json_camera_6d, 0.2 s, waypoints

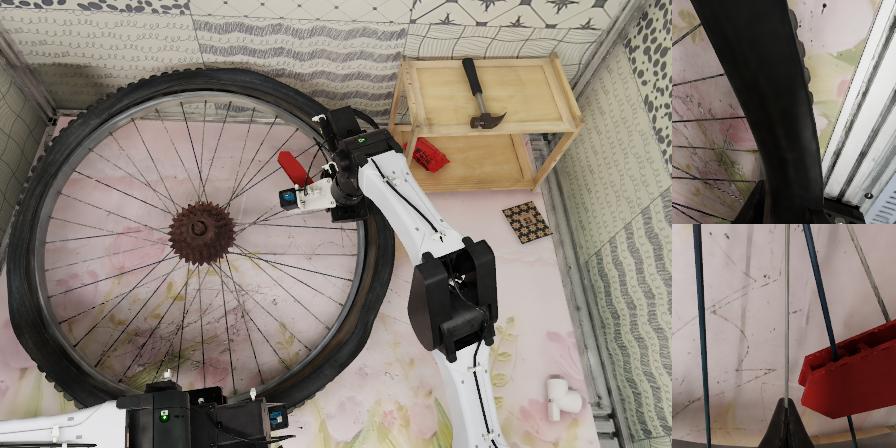R 0 -31 914, -21 30 93, -17 -95 27, 3. L -181 293 713, -3 27 96, 14 95 -27, 27. Camera 881, 4 -47 -88
{"right": {"position": [0.000, -0.031, 0.914], "rotation": [-0.964, 0.102, -0.245, -0.168, -0.949, 0.267], "gripper": 0.003}, "left": {"position": [-0.181, 0.293, 0.713], "rotation": [0.990, -0.126, 0.064, 0.139, 0.954, -0.267], "gripper": 0.027}}

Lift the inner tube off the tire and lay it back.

{"right": {"position": [-0.001, -0.033, 0.914], "rotation": [-0.963, 0.110, -0.247, -0.176, -0.949, 0.262], "gripper": 0.000}, "left": {"position": [-0.183, 0.292, 0.710], "rotation": [0.991, -0.125, 0.058, 0.136, 0.956, -0.262], "gripper": 0.022}}
